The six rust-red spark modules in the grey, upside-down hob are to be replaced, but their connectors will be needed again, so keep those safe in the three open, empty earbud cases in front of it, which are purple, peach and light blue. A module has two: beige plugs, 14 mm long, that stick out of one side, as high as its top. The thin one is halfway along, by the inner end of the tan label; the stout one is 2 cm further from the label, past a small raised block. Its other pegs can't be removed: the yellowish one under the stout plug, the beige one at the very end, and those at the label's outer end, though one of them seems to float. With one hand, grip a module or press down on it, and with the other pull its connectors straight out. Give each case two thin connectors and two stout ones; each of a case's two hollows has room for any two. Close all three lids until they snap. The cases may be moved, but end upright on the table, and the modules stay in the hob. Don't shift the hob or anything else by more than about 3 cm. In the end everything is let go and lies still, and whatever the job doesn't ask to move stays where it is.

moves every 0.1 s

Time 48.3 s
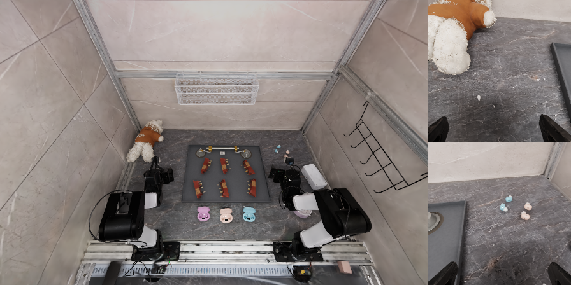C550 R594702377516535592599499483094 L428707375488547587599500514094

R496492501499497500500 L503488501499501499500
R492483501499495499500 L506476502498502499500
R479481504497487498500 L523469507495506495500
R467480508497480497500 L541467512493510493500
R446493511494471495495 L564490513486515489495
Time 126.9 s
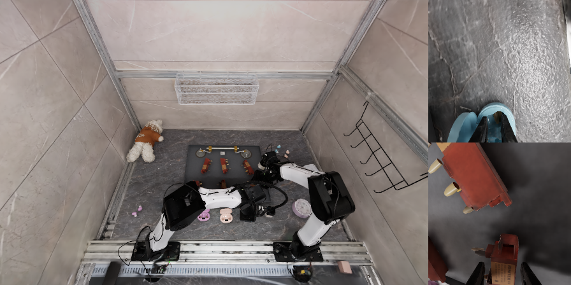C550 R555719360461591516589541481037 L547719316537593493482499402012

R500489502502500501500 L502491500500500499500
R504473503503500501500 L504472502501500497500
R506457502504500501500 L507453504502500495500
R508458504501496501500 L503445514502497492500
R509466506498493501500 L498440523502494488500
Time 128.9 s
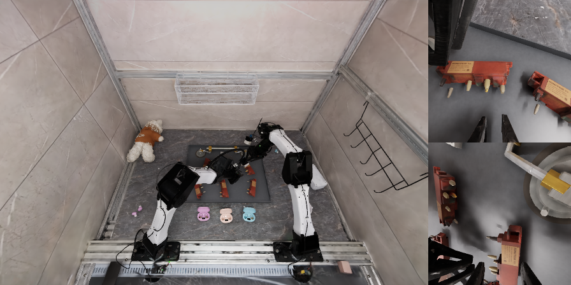C550 R551711393452587490581548534037 L540716373573562530539498408015

R501503494497500501500 L507485510504501495500
R500502496 L506486509503501496500
L506486509503501496500
L505488508503500496500
L502494505502500497500
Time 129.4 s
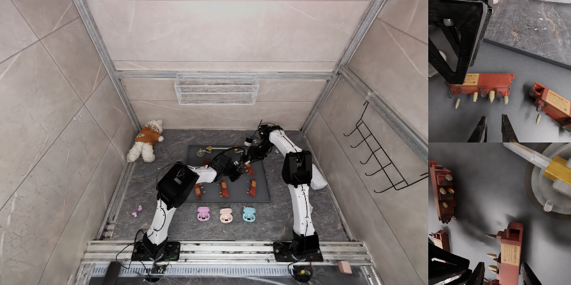C550 R551712391451586487580550533037 L542712375575558531539499408015

hold
R500497502
R500496502 L499503499
R500496502 L499503499
R500496502 L499502499
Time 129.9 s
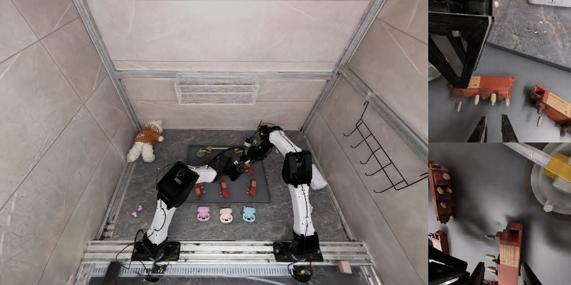C550 R551713391451586486580550532038 L542712376576557532539499408015

R500496501 L499502499
R500496501 L499502499
R500496501 L499502499
R500496501 L499502499
R500496501 L499502499
R500496501 L499502499
R500496501 L499502499
R500496501 L499502499
R500497500 L499502499
hold
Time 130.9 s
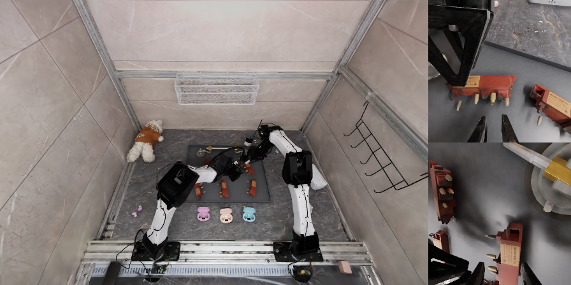C550 R551712391451586487580550533038 L542712376576557532539499408015

hold
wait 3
R501497498 L503503503
R501492496 L507506505
R499501495 L509507507
R498511495 L512503509501499500500
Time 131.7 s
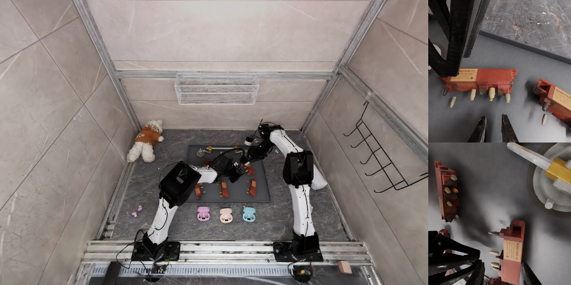C550 R551711391451586488580550533038 L542717376575559530539498408015

R497524496 L512494508
R495533500 L510489507503499498500
R495526502 L507490506503499499500
R496519503 L506491505
R497515502 L506491505
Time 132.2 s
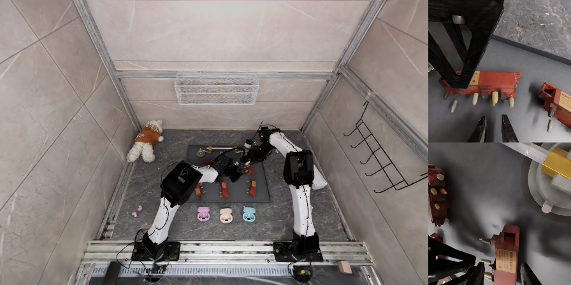C550 R551715391451586489580550533038 L543717377575559531540498408015

R498514499 L506491505
R498515498 L506492504
R498514497497500499500 L504496501
R498513497497500499500 L503499498
R498513497497500499500 L501501498
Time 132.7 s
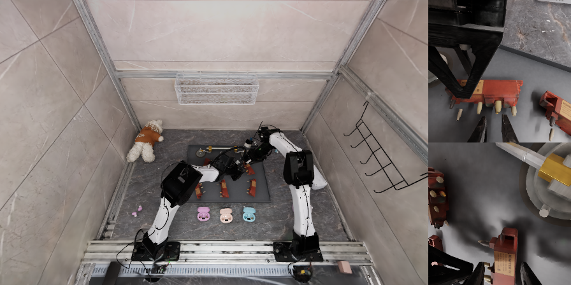C550 R551716391451586490580550533038 L544715378575557533540500409015

R499512497497500499500
R499511497
R499507498
hold
hold
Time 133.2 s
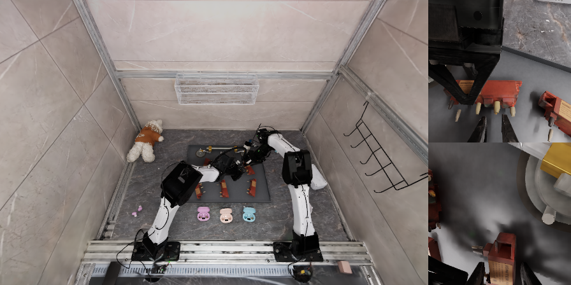C550 R551719390451586487581550532038 L544715378575558533540500408015

hold
hold
R501498501
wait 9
R500498500500500501495 L505503501
R500499500500500500495 L510505502
R500499500500500500490 L513507503
R500499500500500500490 L514508502
R500499500500500500490 L510505500
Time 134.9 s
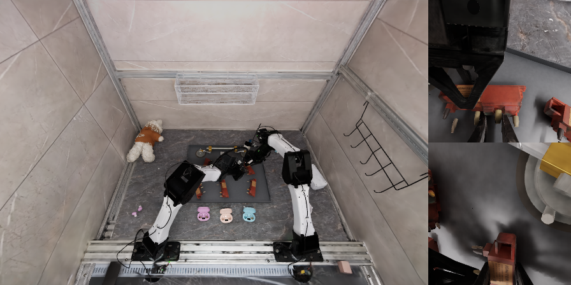C550 R551719390451586488581550532025 L547717380575558532540500408015

R500499500500500500490 L507503499
R500499500500500500495 L503500499
R500499500500500500495 L503499499
R500499500500500500495 L503499499
R500499500500500501505 L503499499
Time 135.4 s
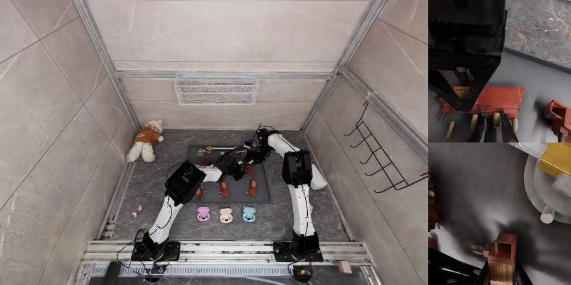C550 R551719390452587487581550532025 L548718380575558533540500408015

L503500499
L502500499
hold
hold
hold
L500500501500501500495
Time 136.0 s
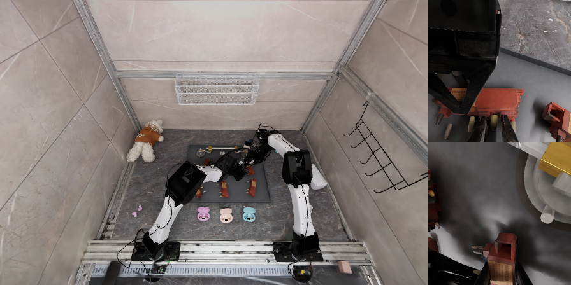C550 R551719390452587487581550532025 L548717379575558533540500408015

L500500501500501500495
L500500500500501500493
L499500500500501500494
L499501499499500500495
L499501500499500500495
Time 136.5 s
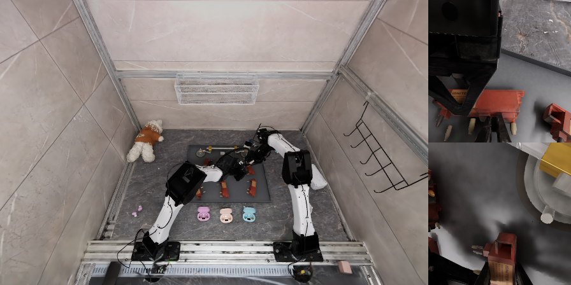C550 R551719390452587487581550532025 L549717380575558533540500408006

L497489498499500500495
L494477497500500500495
L488475494500501500505
L481474491
R500501502 L478474488
R503503505503500497500 L475475489
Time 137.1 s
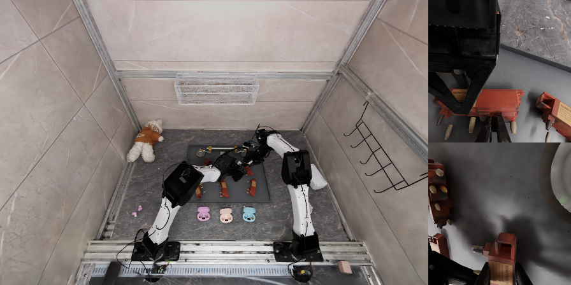C550 R547718388447584484578555531025 L545716377574560532541499409006

R508504507504500496500 L475475489501501498500
R513505509504501495500 L475475490502501497500
R511503507502501497500 L481469481502499498500
R502500499 L488466473502496499500
R495499495 L495460457500490500500
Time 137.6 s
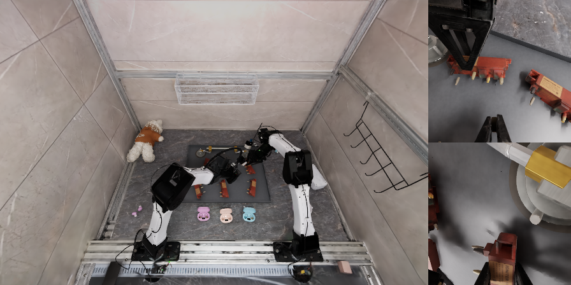C550 R552719391451587489581550532025 L537712372573561532542497409006

R494499495 L500457443499485502500
R495499495 L503461429497481504500
R495499496 L500468427496477506500
R495500496 L494480429494471508500
R496500497 L488491431492467510500
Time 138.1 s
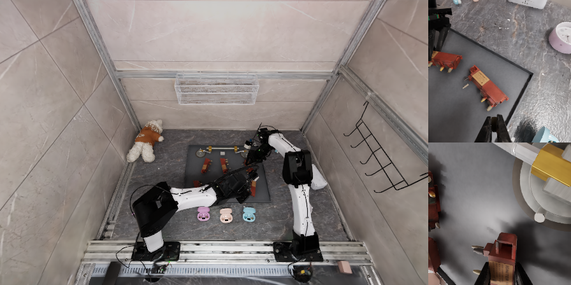C550 R551719391452587488581549532025 L543697338564566539555497417006

R497501497 L483512437492464511500
R498501498 L481525445493463512500
L482527463495464510500
L483529477496467509500
L481524493498474507500
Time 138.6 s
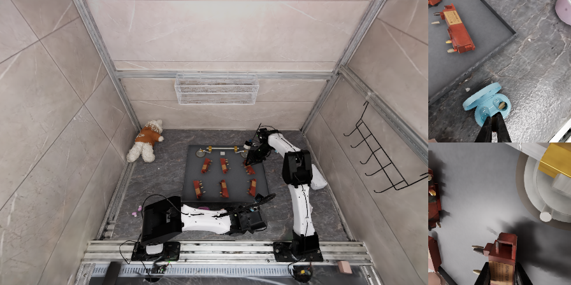C550 R551719390452587488581550532025 L544706315542578547576498435006

L482517502501480504500
L485506507503487502500
L490499507504491501500
L492497506504494501500
L493497505504496501500
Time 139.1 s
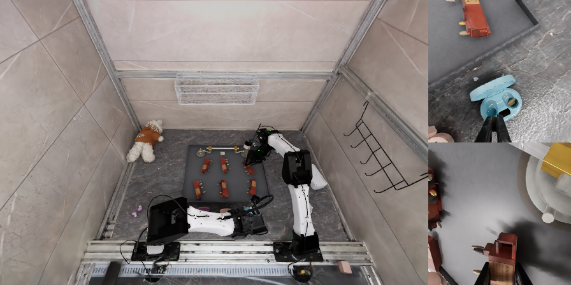C550 R551719390451586487580550532025 L540711315532580551585499448006

L494497504503497501500
L495497504503497501500
L495497503503498501500
L496497502
L498498501
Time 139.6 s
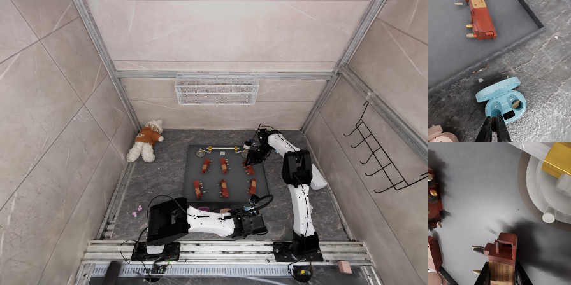C550 R551719390451586487580550532025 L539710316530579553586501450006

L499498500
hold
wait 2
L500504499
L501508498
L501516498
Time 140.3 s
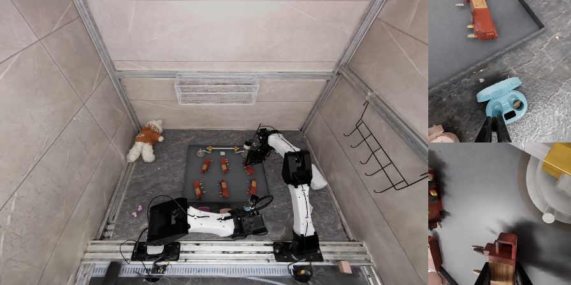C550 R551719390451586487580550532025 L539711316530579554586501450006

L502523498
L501526499
L501525499
L501518499
L502511500
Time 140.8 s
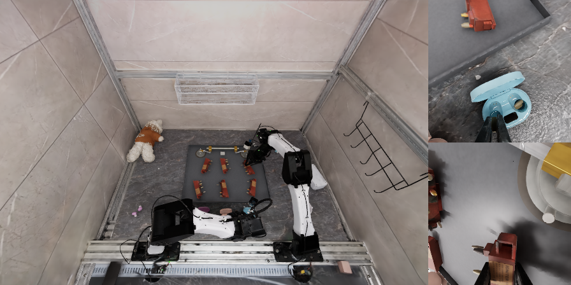C550 R551719390451586487580550532025 L539716315530579554586501450006

L502508500
L500509500
L499509500
L499509500
L499509500
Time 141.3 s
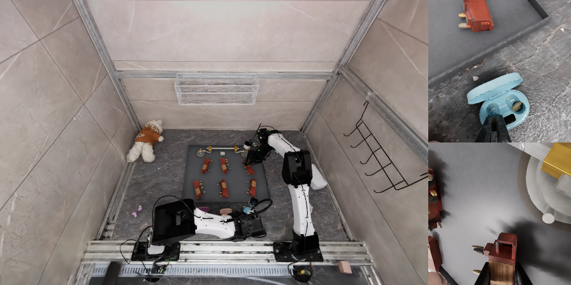C550 R551719390451586487580550532025 L540716315531578554586500450006

L499506500
L499503500
hold
hold
hold
